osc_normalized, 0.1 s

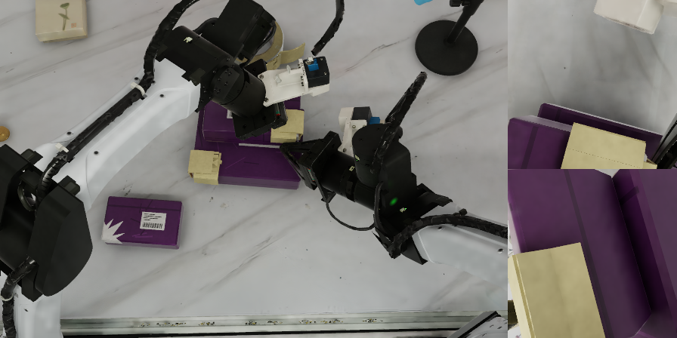R 314 -57 90, 57 69 -45, -30 -33 -89, 0. L 354 -45 125, 6 -52 -85, -99 -14 2, 0. Camera -1 5 851, 35 -1 -94, -2 -100 0

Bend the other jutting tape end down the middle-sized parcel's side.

[-0.053, -0.028, 0.028, -0.005, 0.006, 0.001, 1.00, 0.005, 0.000, 0.022, -0.012, -0.016, 0.002, 0.99]
